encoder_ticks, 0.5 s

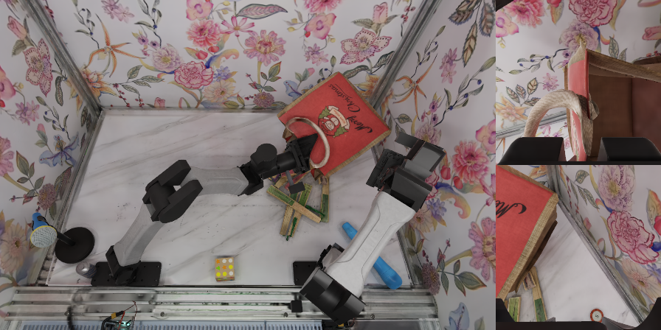R joints -40 52 71 -64 -7 -7, 171 -427 256, 62 -35 -70, -50 -87 0, 53. L joints -59 132 91 47 12 112, 351 -262 239, 33 -94 10, 40 4 -91, 6. Camera -198 -43 932, 54 -2 -84, -1 -100 2
1591,2644,2857,1318,1963,1964,53,1382,3547,3081,2584,2183,3319,6

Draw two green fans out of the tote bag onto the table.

1591,2644,2857,1318,1963,1964,53,1393,3636,3171,2698,2186,3346,0
